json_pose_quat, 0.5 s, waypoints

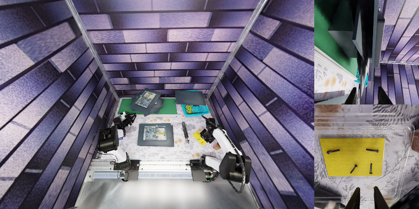R 183 -349 83, 5 -9 -99, -80 -60 1, 21. L 393 275 146, 79 -60 -11, 9 -6 99, 30. Camera -99 47 920, 63 1 -78, 0 -100 -2
{"right": {"position": [0.183, -0.349, 0.083], "rotation": [0.028, 0.893, -0.447, 0.042], "gripper": 0.021}, "left": {"position": [0.393, 0.275, 0.146], "rotation": [0.599, 0.666, 0.333, 0.293], "gripper": 0.030}}

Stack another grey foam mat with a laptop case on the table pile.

{"right": {"position": [0.183, -0.348, 0.083], "rotation": [0.024, 0.894, -0.445, 0.043], "gripper": 0.022}, "left": {"position": [0.405, 0.273, 0.158], "rotation": [0.631, 0.634, 0.322, 0.310], "gripper": 0.031}}
